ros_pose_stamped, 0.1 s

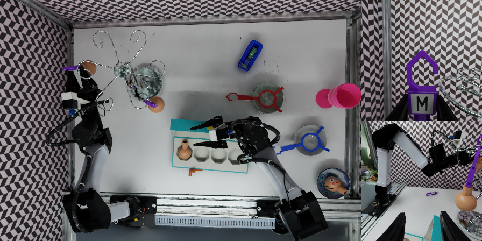R 308 29 250, -18 98 6, 98 18 0, 45. L 510 387 317, 92 13 37, 13 -99 1, 31. Camera 377 -4 1071, -2 10 -99, -1 -100 -10
right_pose: {position: {x: 0.3083, y: 0.0292, z: 0.2498}, orientation: {x: -0.439, y: -0.524, z: -0.467, w: 0.561}}
right_gripper: {position: 0.0449}
left_pose: {position: {x: 0.5095, y: 0.3868, z: 0.3167}, orientation: {x: -0.560, y: -0.041, z: -0.826, w: 0.053}}
left_gripper: {position: 0.0313}

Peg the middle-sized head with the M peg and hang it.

right_pose: {position: {x: 0.3081, y: 0.0293, z: 0.2499}, orientation: {x: -0.439, y: -0.524, z: -0.466, w: 0.561}}
right_gripper: {position: 0.0452}
left_pose: {position: {x: 0.5097, y: 0.3794, z: 0.3157}, orientation: {x: -0.560, y: -0.044, z: -0.825, w: 0.058}}
left_gripper: {position: 0.0000}
